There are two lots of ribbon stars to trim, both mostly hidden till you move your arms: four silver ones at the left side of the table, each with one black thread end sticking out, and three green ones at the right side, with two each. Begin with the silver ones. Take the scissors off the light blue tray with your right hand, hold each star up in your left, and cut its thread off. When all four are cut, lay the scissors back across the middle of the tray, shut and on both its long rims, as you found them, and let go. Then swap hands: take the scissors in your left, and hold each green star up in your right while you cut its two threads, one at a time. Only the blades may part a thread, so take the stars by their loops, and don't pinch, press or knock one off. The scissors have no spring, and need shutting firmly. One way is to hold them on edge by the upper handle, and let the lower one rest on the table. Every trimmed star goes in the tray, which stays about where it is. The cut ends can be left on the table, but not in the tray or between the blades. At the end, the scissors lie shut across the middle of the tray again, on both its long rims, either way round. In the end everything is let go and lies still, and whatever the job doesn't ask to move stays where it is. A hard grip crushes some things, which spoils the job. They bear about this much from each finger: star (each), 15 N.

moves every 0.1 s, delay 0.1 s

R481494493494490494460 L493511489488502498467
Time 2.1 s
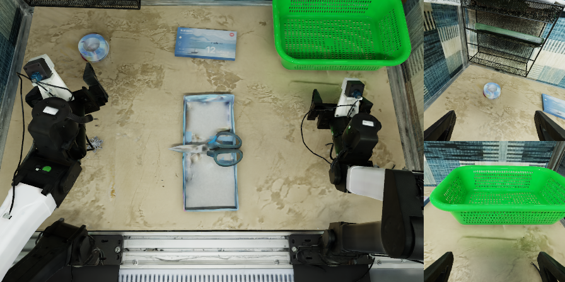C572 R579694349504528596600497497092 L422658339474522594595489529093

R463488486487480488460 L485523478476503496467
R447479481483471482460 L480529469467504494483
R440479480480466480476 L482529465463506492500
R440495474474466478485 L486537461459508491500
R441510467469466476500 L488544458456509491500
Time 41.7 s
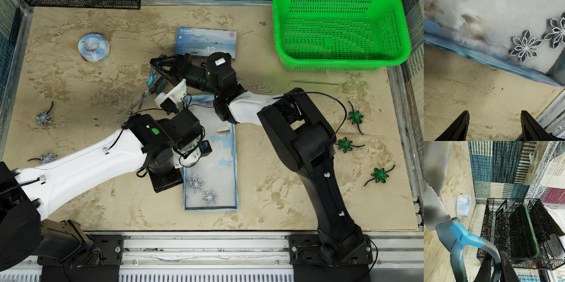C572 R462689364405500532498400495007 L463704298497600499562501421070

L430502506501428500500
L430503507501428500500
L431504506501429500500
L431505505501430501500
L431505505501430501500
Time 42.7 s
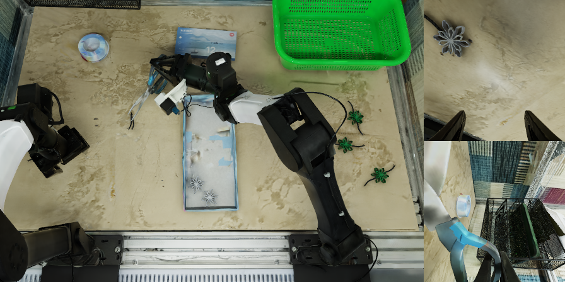C572 R462689364405500532498400495007 L407706301501600496561503580070

L434505516502431503500
L455515512502452503500
L475525507501473503500
L492521502500489502500
L498515499500495502500
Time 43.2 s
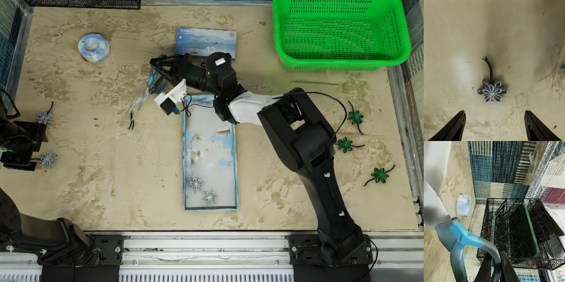C572 R462689364405500532498400495007 L391711306502600498507502600070

L499508498500497502500
L500505497
L500505496
L501504495
L501504495
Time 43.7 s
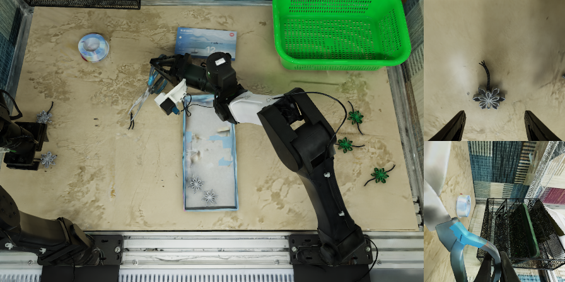C572 R462689364405500532498400495007 L391713306501600499504501600070

L500502497
hold
hold
hold
hold
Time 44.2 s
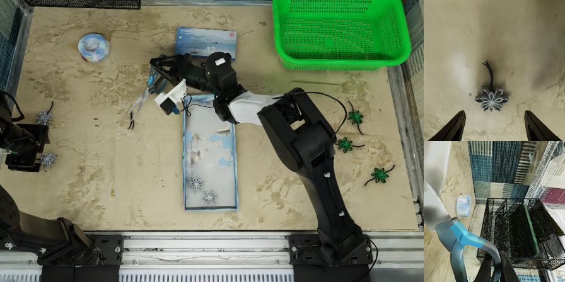C572 R462689364405500532498400495007 L391713305500600498504502600070

hold
hold
hold
L499507499
L498515498
L498519498
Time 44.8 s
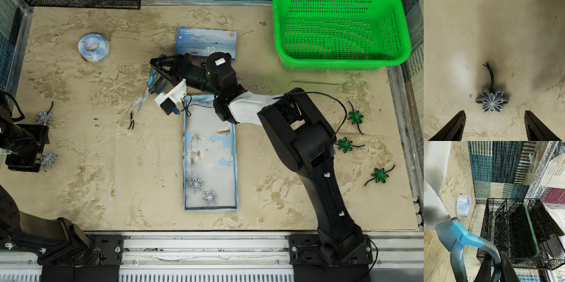C572 R462689364405500532498400495007 L391715305500600498504502600070

L498519500
L498515501
L498510501
L498506500
L499505499
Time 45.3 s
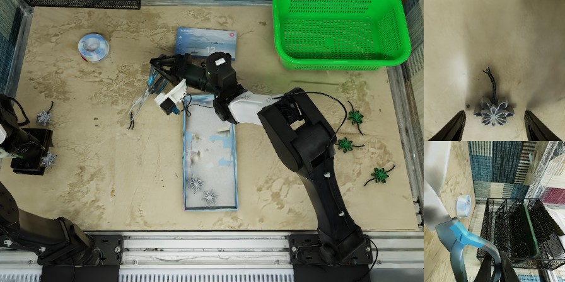C572 R462689364405500532498400495007 L391719305499600499504501600070

L499504498499501499490
L500504497498501499490
L500503498499501499488
L500503498499501499494
L500502499499501499492
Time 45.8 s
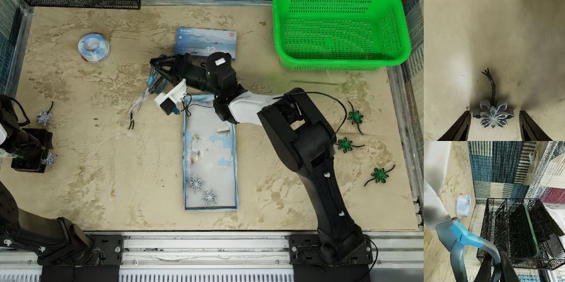C572 R462689364405500532498400495007 L391719305499600499505501600055

L500502499499501499494
L500501499500500499491
L499499500500500500494
hold
hold
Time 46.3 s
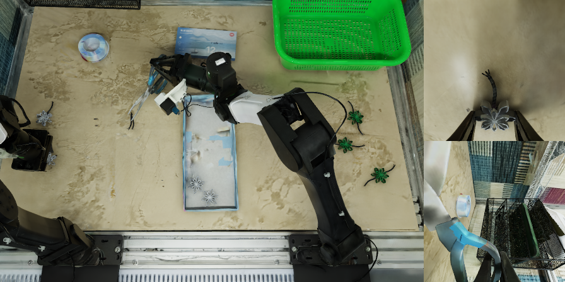C572 R462689364405500532498400495007 L391720304500600498506502600046

L501477501
L502455502
L507450507499515500500
L512453511499531501500
L522472510495550501500
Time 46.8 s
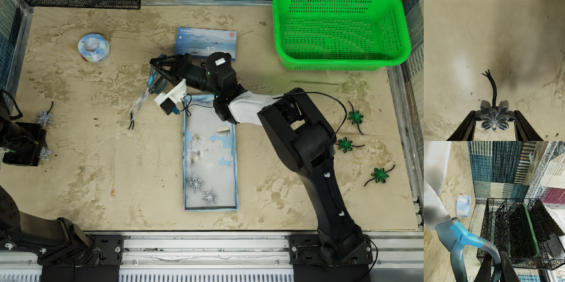C572 R462689364405500532498400495007 L392708308499600498521502598046

L528484508492563502500
L528489511492570504500
L524491515493572505500
L522493518495573507500
L521494519496574508500
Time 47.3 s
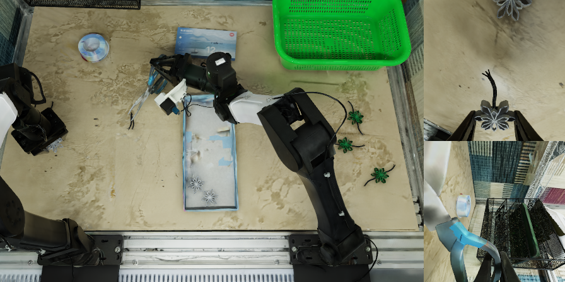C572 R462689364405500532498400495007 L402705313491599494588511547046

L522494521498575509500
L521493524500575509500
L521493526503575508500
L522492526504575508500
L524492526506576507500
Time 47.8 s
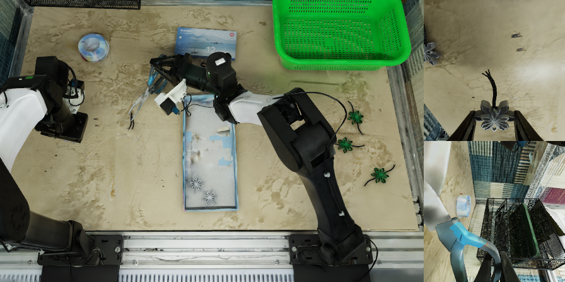C572 R462689364405500532498400495007 L412705321483598503589517457046

L526490528509577506500
L528489529510577504500
L530489530511577503500
L534489531512578501500
L537490530512579498500
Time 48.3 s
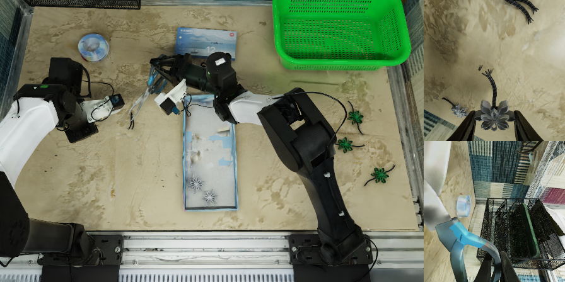C572 R462689364405500532498400495007 L421704330492597522520523405046

L538490532512571497500
L538490533511562495500
L535492539509542495500
L533493543508526495500
L526493533507514496500
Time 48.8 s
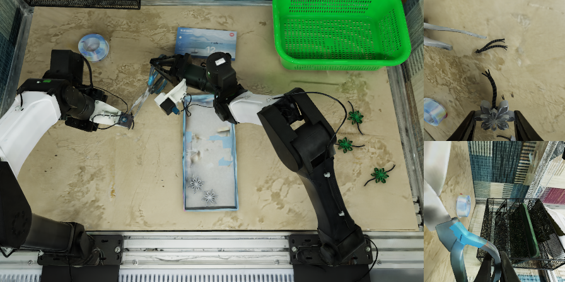C572 R462689364405500532498400495007 L431704340508596527466528410046

L520493520505508496500
L513492511504505496500
L511492509504503496500
L511493509503503495500
L511493508503503495500
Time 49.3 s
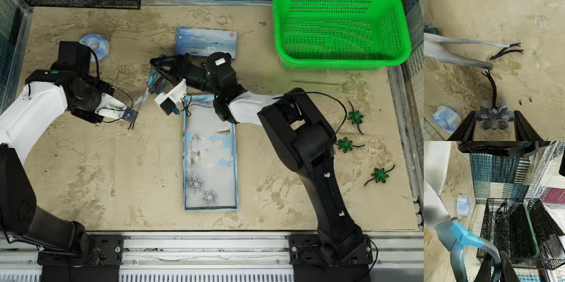C572 R462689364405500532498400495007 L432703342510596528462529412046

L510494508503502496500
L508496505502501497500
L505498502
L502499501
hold
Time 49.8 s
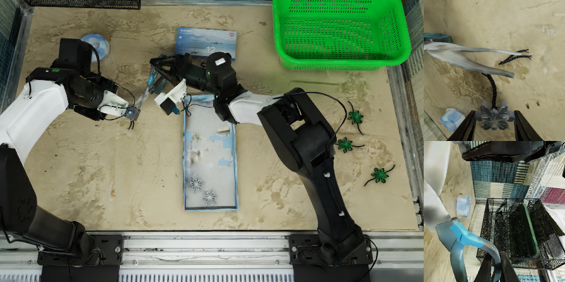C572 R462689364405500532498400495007 L435702344514595530461533414046

hold
hold
L506499498
R500500500499500500494 L512499494
L517499492
L518499489
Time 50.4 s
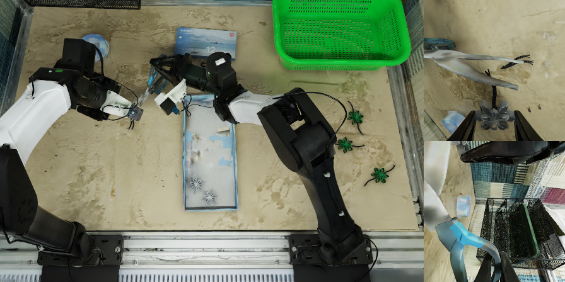C572 R462689364405500532498400495007 L440702343516594529460533414046

R500506500491500501494 L509500490
R500513500483500503494 L500500492500497502500
R500519500477500504494 L494499494501497503500
R500525500473500504494 L493498495501497503500
R500534499471500503494 L493498495501498503500
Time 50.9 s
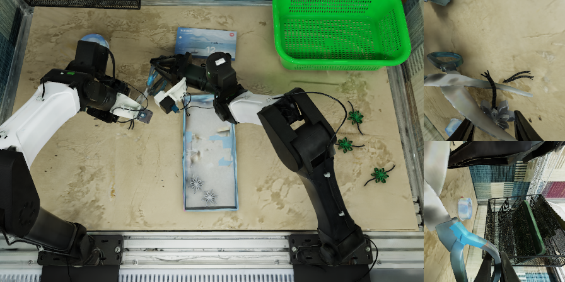C572 R462690364406501533503401511007 L443701343516594530461534414046

R500541499469500503494 L493500494501498503500
R501554497472501498494 L494503494
R503564495474501494494 L495504495
R505574491476500490494 L497503497
R507585488475500486494
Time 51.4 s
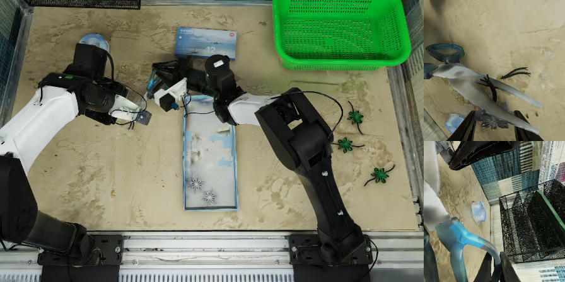C572 R462697364406507533505406534007 L441702341513594530461533414046

R510592485475500484494
R512600482474499481494 L501498501
R512598483476499481494 L501497502
R512596483476499482494 L501497502
R512595483477499482494 L496497505
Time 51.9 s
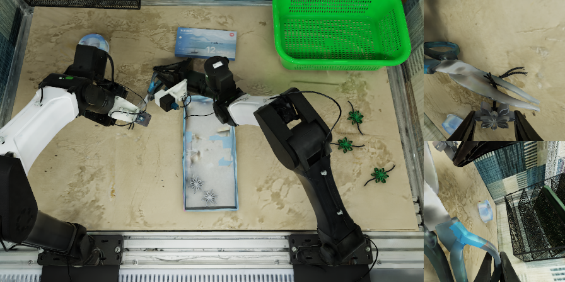C572 R462699364406508533504407537007 L441703341512595530461532414046

R512595483477499482494 L490498507
R512595483477499482494 L482497511
R512595483477499482494 L476497515
R512595483477499482494 L483498513
R512595483477499482494 L494502507499504498500
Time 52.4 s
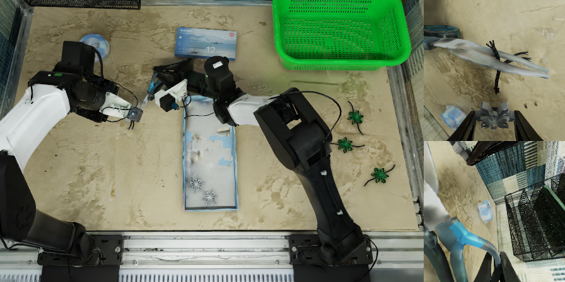C572 R462699364406508533504407537007 L433701344511594533464534413046

R512595483477499482494 L502505501497504498500
R512595483477499482494 L505505500497504498500
R512595483477499482494 L504504501498503498500
R512595483477499482494 L504504501498503499500
R512595483477499482494 L503503501
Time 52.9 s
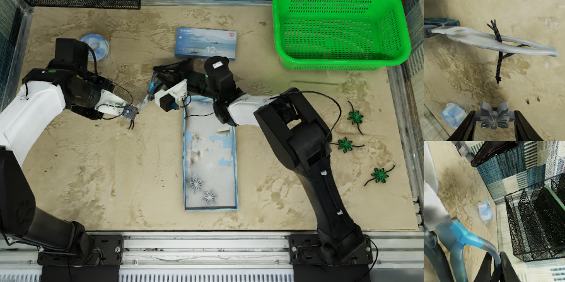C572 R462699364406508533504407537007 L434702344513594531462533414046

R512595483477499482494 L502502501
R512595483477499482494
R512595483477499482494
R512595483477499482494
R512595482477499482494
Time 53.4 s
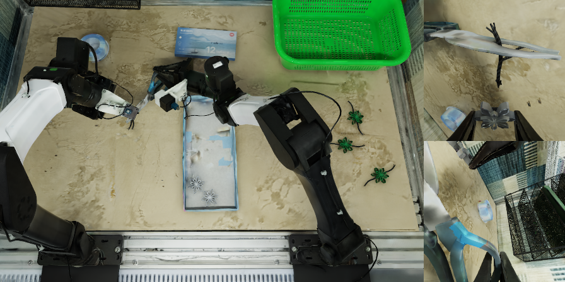C572 R462699364406508533504407537007 L434702344513595529461532414046

R508573488483499487494 L493498474493493502500
R504550493490499491494 L486496448486487505500
R502533496494499495494 L482494427480482507500
R500516499499499498494 L480492416477479509500
R500507500502499500494 L493494421477479507500
R499499501504499502494 L506499427478479506500
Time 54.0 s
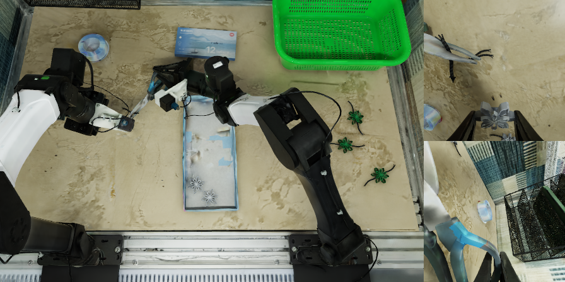C572 R462698364406507533505407535007 L431699323505599511477512404046

R499494501511499500494 L528501441485481503500
R499489501518499498494 L542502452491481501500
R499486501523499496494 L556501466497481500500
R499481501526499495494 L564501477500480499500
R499479501527499495494 L568502483502478499500
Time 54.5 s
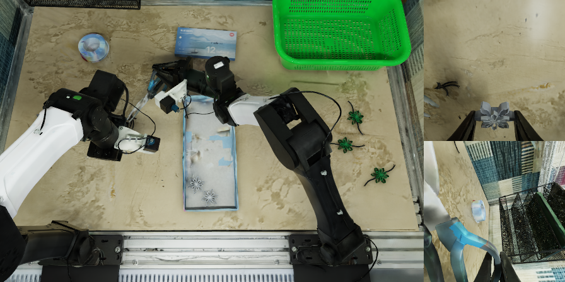C572 R462695364406504533502402520007 L451699309505600502487503401046

R499479501528499495494 L570502489504477498500
R499486500520499496494 L572502496505476498500
R499493500513499498494 L574500500507476497500
R500496500508499499494 L574500501508476497500
R499497500505500499494 L574500500508476497500
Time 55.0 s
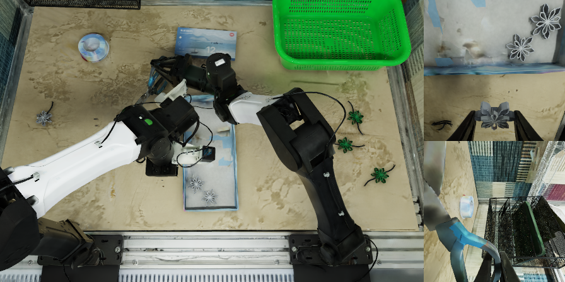C572 R462691364405501533498400499007 L482701302507600505503505400046

R499498500504500499494 L558506502507480498500
R500498500503499499494 L543512504505485499500
R500498500 L519523506504488500500
R499498500 L507531507504492500500
L501533508505494500500
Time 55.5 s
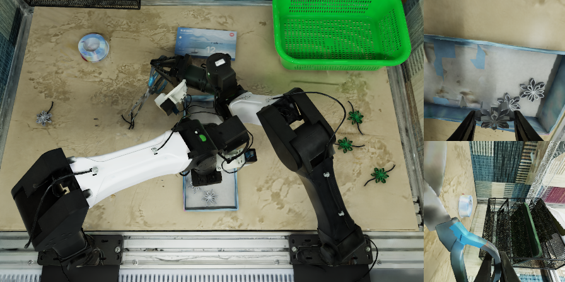C572 R462690364405501532497400496007 L500706300509599508516506402046

L498536506504496501500
L498528506504497501500
L499520506504497500500
R500497501 L499512506505497500500
R500495501 L498509506504497500500
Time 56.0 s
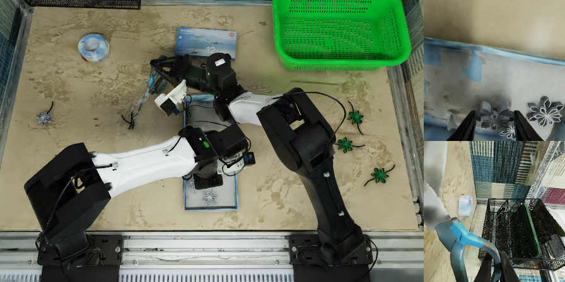C572 R462690364405501532497400495007 L500715301509599508518507402046

R500496501 L495508504504498501500
R500497501 L494508503503498502500
L493507502503498503500
R501502501 L493506503503498503500
R501502501 L493506503503498503500
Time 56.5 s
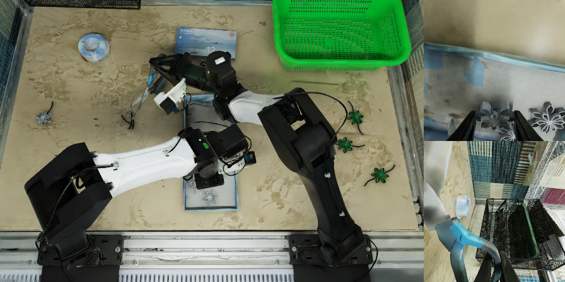C572 R462689364405501532498400495007 L500716301509599510519508402046

R501502501 L494505502502498502500
R501502501 L496504501
R501502501 L499502501
R501502501
hold
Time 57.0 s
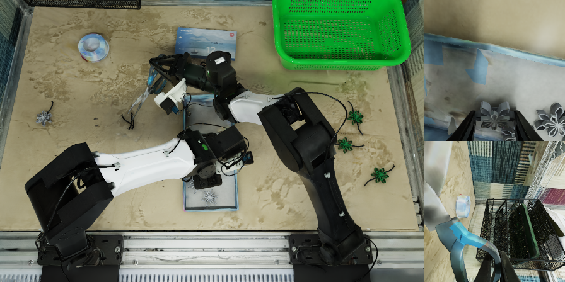C572 R462689364405501532498400495007 L499717302508599512520510403046

hold
hold
L500499499500500500509
L500499499500500500509
L499477499500500500506
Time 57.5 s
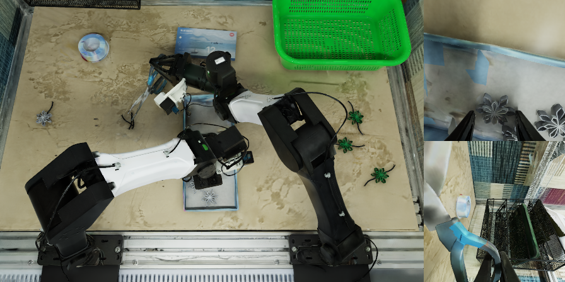C572 R462689364405501532497400495007 L499717302507599512520510403054

L499455499
L484448501500499500500
L470446504501497498500
L444462503500495499500
L424481502499494501500
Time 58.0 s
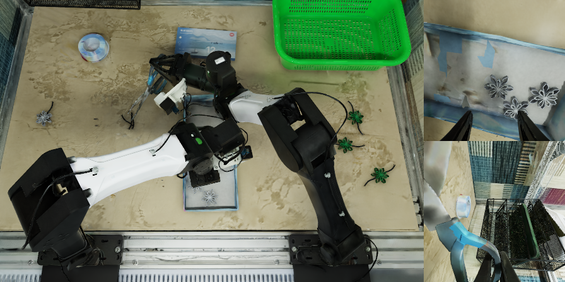C572 R462689364405501532497400495007 L493704303508599513524511404054

L415495500497495502516
L418497500498496501516
L425494503499497499509
L429494504500498498500
L430495508499498498500
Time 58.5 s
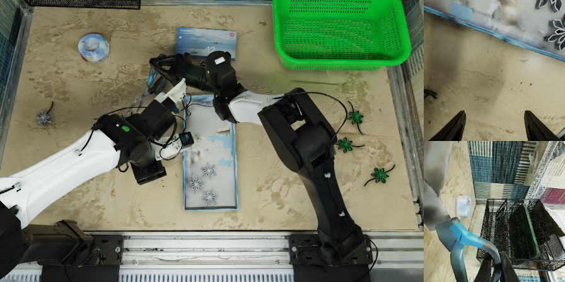C572 R462689364405501532498400496007 L456704306502599511539510408070

L431497510499498498500
L433497516498493498500
L435497518497489499500
L437497525497485498500
L439497533497483498500
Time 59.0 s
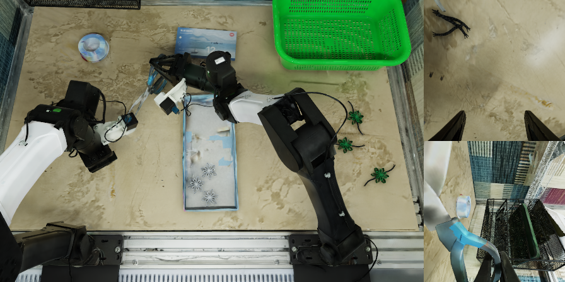C572 R462689364405501532498400496007 L422706314498600506561506421070

L439495539498482498500
L439495541498481498500
L438495540498479498500
L438496538498478497500
L439497534497477497500
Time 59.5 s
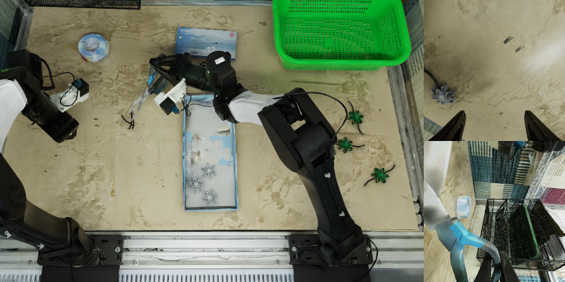C572 R462689364405501532498400496007 L394707331496600502583504444070

L441499532497476497500
L463509519497483497500
L484519507497490497500
L500515496497496496500
L503507498499499497500
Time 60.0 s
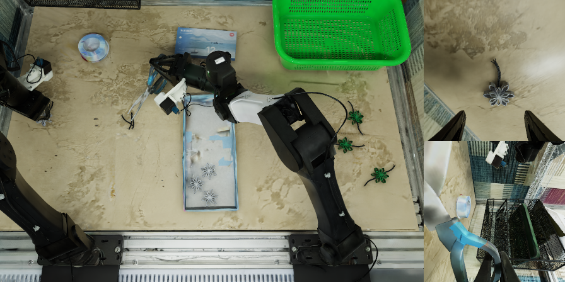C572 R462689364405501532498400496007 L380712338497600499592502460070

L503501499
L503500500
L503500499
L503500499
L503500499
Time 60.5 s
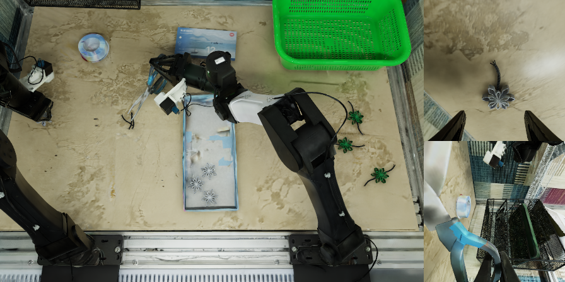C572 R462689364405501532498400496007 L381712338498600499592502460070

L503500499
L503500499
L502500498
L501500498
hold
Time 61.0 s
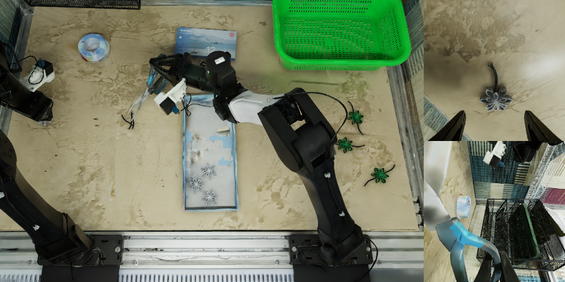C572 R462689364405501532498400496007 L381713338499600499592500460070

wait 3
L499509501
L497519501
L497522502
L497523503
L497515504
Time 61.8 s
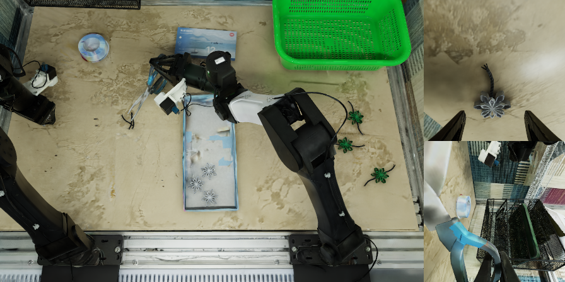C572 R462689364405501532498400496007 L382718336500600497592498460070

L497508504
L497504504
L498503503
L498502503502499501490
L498501503502499501490
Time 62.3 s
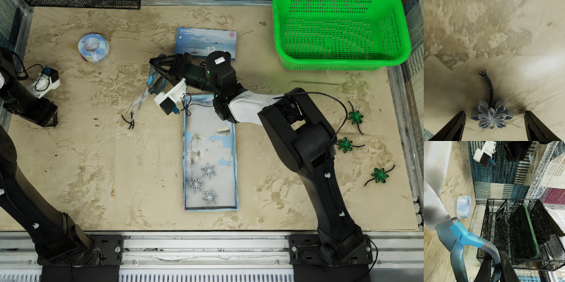C572 R462689364405501532498400496007 L382720336500600498592499460064

L497500504502500501489
L497499504502500501494
L498499503501500501491
L498499502501500501494
L499499502500500501491
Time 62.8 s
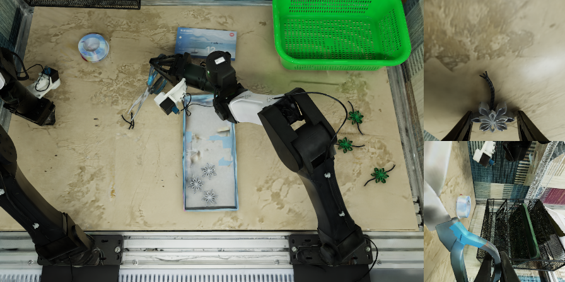C572 R462689364405501532498400496007 L382720337500600499592500460050

L499499501500500501493
hold
hold
L500477501
L501455500
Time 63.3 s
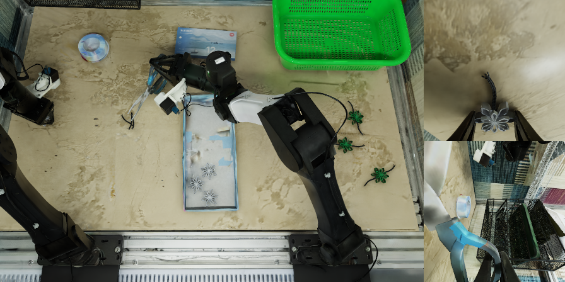C572 R462689364405501532498400496007 L382719337500600498592499460046

L515449500502515503500
L530449499505530507500
L551462495507549509500
L564477493508562510500
L566488494510568510500
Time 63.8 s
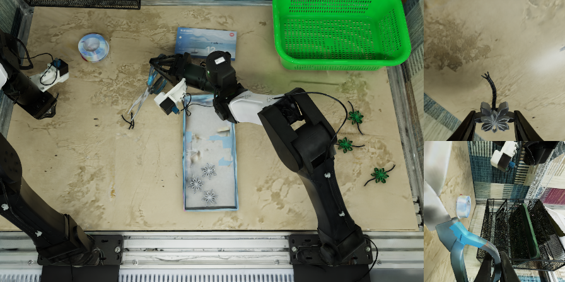C572 R462689364405501532498400496007 L396705337495600506570507429046

L562491500514571509500
L560489506519571507500
L562487509521572504500
L559487515519564500500
L555489520517556498500
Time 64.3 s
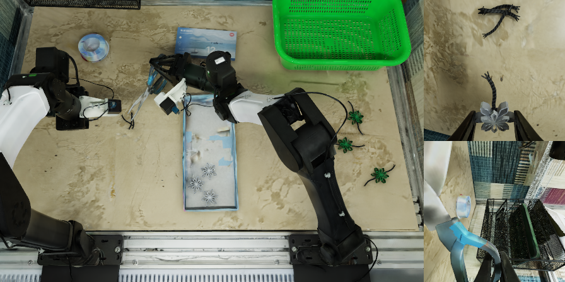C572 R462689364405501532498400496007 L423703334502597522491522403046

L542493529512537498500
L533496532508523498500
L520497527505512498500
L511496519504506498500
L506495509504504498500
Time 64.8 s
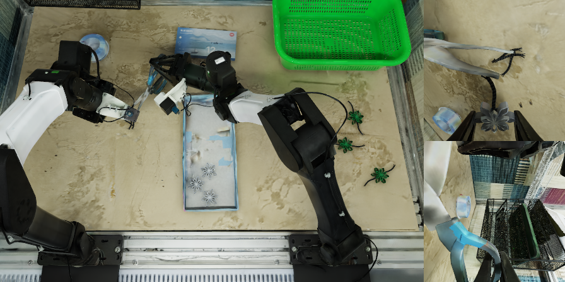C572 R462689364405501532498400496007 L434703343511595528464530412046

L506495506503503498500
L506495506503503498500
L505495505502503499500
L505496505502502499500
L504496504
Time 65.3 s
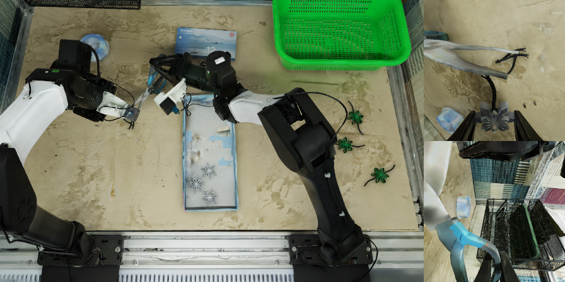C572 R462689364405501532498400496007 L434702344513595529462532413046

L503498502
hold
hold
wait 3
L506501496
L513501491
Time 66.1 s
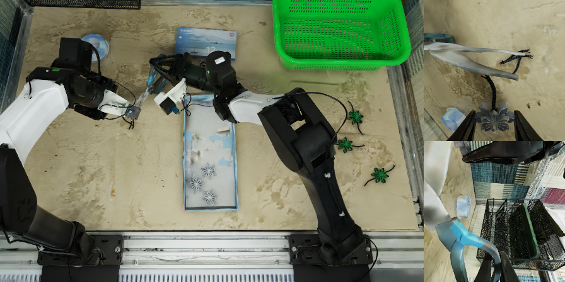C572 R462689364405501532498400496007 L437702344514594530461533414046

L518500489
L518501487
R500507500492501502494 L508500489500497501500
R500513500484501504494 L500499492501496501500
R500519500477501505494 L494499495501496502500
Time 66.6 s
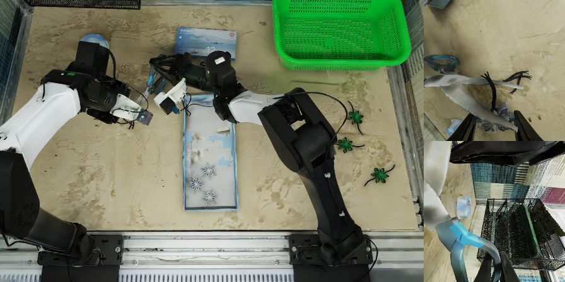C572 R462689364405501532499400500007 L444702342516594529459533415046

R500526500473501505494 L493500496501496502500
R501534499471501504494 L493500496501496502500
R500538498470501503494 L493501495500496502500
R501545496474501499494 L494501496500497502500
R503552494477501495494 L495501497
